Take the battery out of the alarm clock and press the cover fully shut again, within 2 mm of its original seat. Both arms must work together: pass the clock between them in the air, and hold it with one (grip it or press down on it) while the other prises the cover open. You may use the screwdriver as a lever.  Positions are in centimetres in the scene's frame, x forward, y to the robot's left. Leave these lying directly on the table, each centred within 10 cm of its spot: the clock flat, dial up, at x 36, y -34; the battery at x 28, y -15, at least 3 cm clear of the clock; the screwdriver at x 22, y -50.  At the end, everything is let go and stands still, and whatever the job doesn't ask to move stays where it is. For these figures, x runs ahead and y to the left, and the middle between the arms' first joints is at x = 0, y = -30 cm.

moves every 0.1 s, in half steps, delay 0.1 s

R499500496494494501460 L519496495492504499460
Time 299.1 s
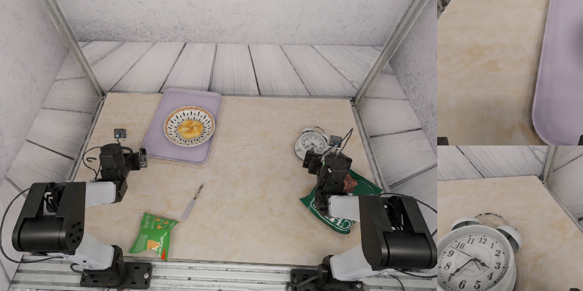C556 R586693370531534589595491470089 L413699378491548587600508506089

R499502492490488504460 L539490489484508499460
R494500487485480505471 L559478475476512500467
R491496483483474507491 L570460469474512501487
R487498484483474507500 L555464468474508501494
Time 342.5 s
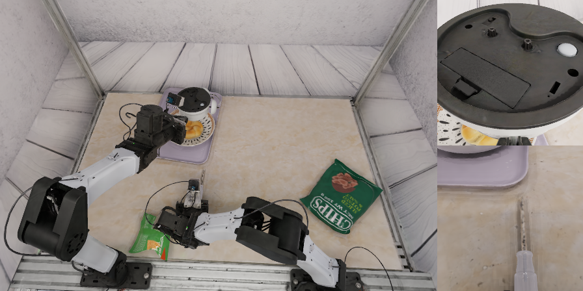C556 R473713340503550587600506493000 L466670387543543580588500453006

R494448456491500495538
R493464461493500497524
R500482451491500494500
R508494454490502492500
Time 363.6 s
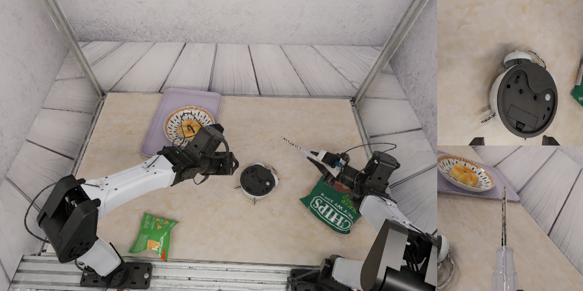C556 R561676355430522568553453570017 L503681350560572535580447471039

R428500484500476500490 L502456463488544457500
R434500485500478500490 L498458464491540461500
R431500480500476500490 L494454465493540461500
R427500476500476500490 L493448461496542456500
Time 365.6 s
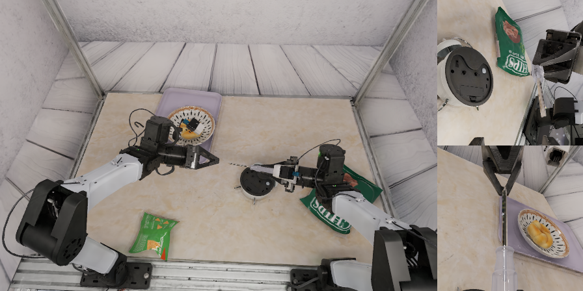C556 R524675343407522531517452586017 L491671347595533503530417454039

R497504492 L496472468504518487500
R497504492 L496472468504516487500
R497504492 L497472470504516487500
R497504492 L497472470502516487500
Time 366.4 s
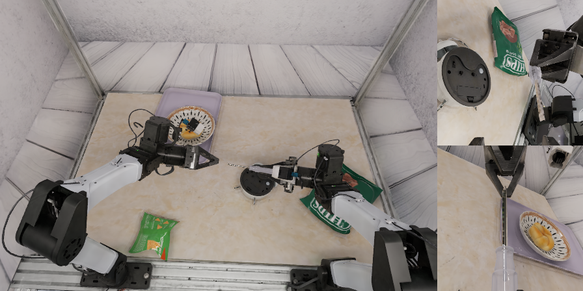C556 R524675342407522530517451586017 L491670347595532502529417452039

R501508496 L495474470500514490500
R501506496 L497474470500514490500
R501506496 L497474470500514490500
R501506496 L497474470500514490500
R501506496 L497474470500514490500
R501508496 L497474470500514490500
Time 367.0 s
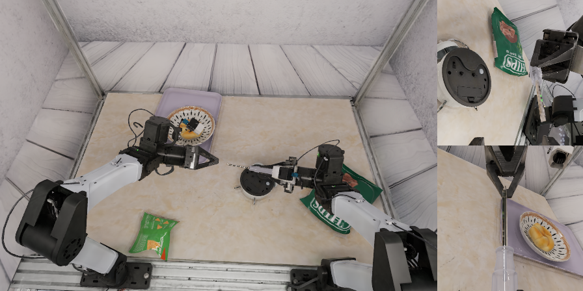C556 R524675342407522530517451586017 L491670347595531502528417451039

R500508498 L497478472498514490500
R500506498 L498488478497512492500
L497498484495510495500
L498500488495506497500
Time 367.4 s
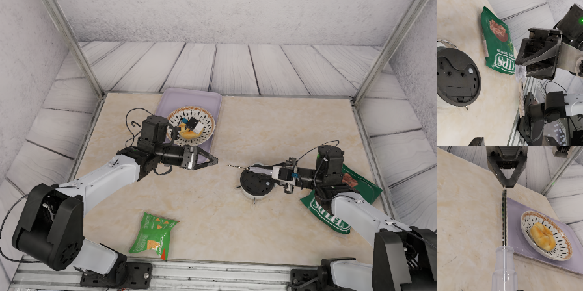C556 R524675342407522530517452586017 L491667344596528499524417450039

L498502490496506499500
L498502490496506499500
L500502490498506498500
L501500492
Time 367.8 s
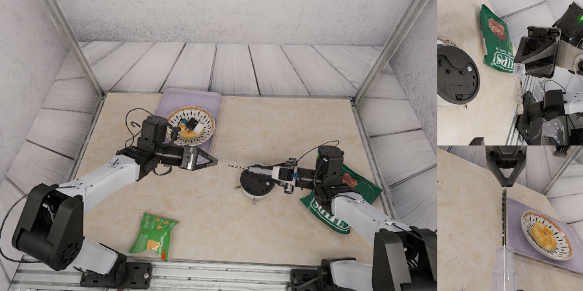C556 R524675341407522530517452586017 L491667344596528498523417450039

L501500492
L501500492
L515504493
L530508495
L544510496
L553518499
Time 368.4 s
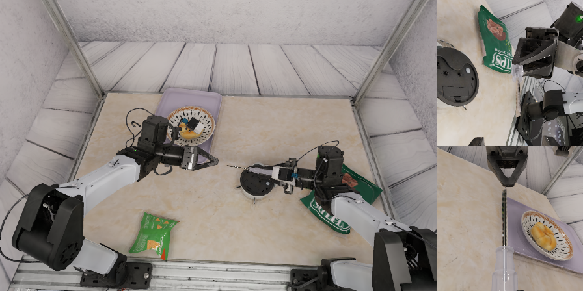C556 R524675341407522530517452586017 L492666344596527498522417449039

L555522501496500501500
L556520504
L540512505
L538512506498496498500
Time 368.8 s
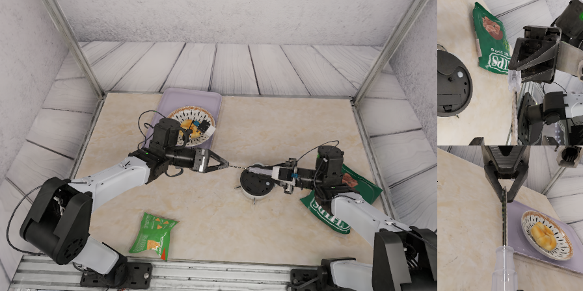C556 R524675341407522530517452586017 L500669342596527496522417449039

L534510506
L537512502
L531514501
L527514501496498499500
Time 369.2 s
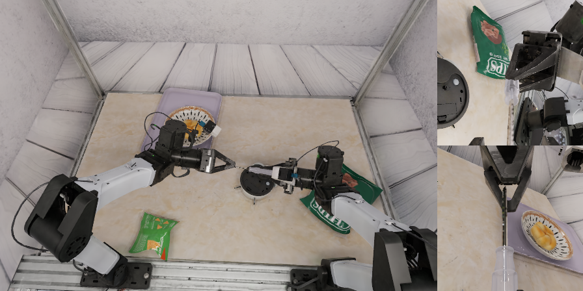C556 R524676341407522530517452586017 L504668343596527498522417448039

L527512501
L528512499
L528516497496500499500
L526516497
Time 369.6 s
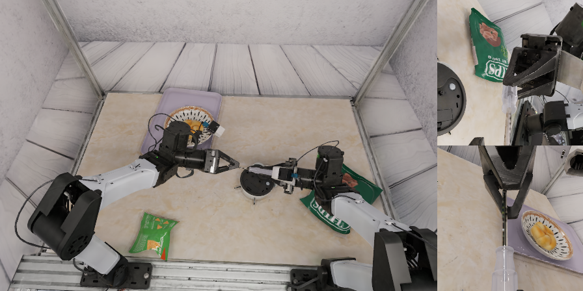C556 R524676341407522530517452586017 L506668343597526499521417448039

L520514500
L514514500
L510514500
L510514500
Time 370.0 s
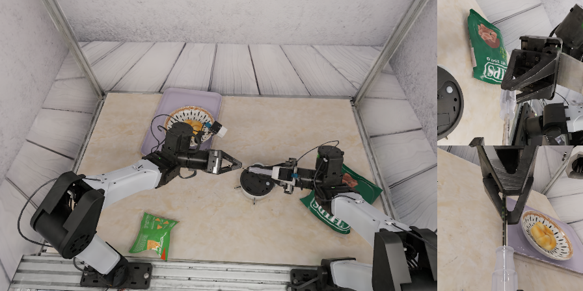C556 R524676341407522530517452586017 L508668343597525499521417448039

L510514498
L510516498
L510516498
L510516498
L510516498
L510516498
L508514499
L508510499
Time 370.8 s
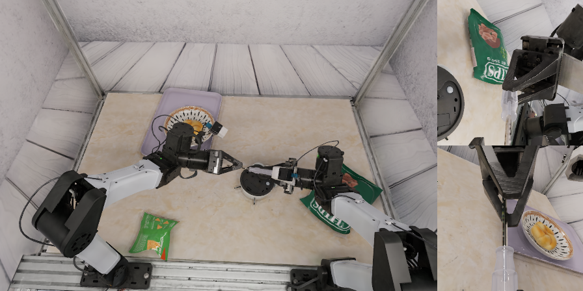C556 R524676342407522530517452586017 L508669343597525499521417449039

L508508499
L506508499
L504504499
L504504499
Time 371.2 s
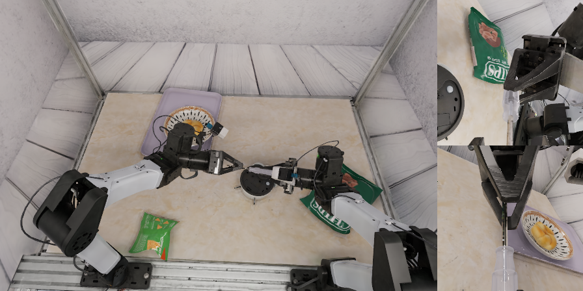C556 R524676342407522530517452586017 L509670342597525498521416450039

L504504499
L504504499
L504504499
L504504499
L504504499
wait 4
L500500500500500498461
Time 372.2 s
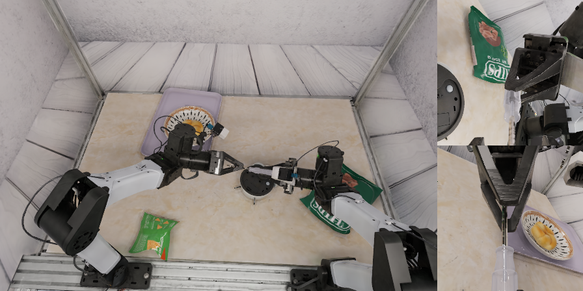C556 R524676342407522530517452586017 L509670342597525498521416450039

L500500500500500498461
L500500500500500500484
hold
hold
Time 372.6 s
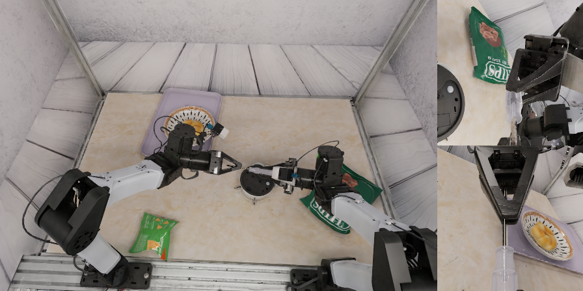C556 R524676341407522530517452586017 L509671343597525499521416450005

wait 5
R500500502500500498524
R500500502500500498524
R500500502500500500520
hold
R500496502
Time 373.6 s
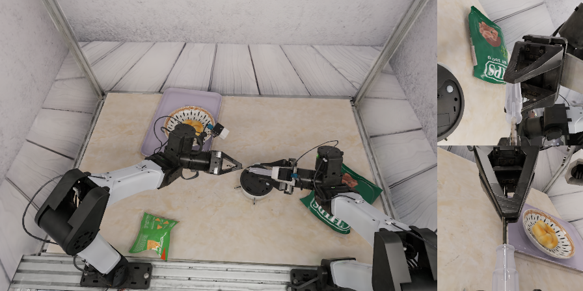C556 R524676341407523530517453587040 L509671342597526498521416450005

R500494502
R500494502
R500494502
R501494504 L500498500520504499496
R501496504 L500498500540510497496
R501496506 L500498500575518497496
R501494508 L500498500603526496496
R499494508 L500498500627532496496
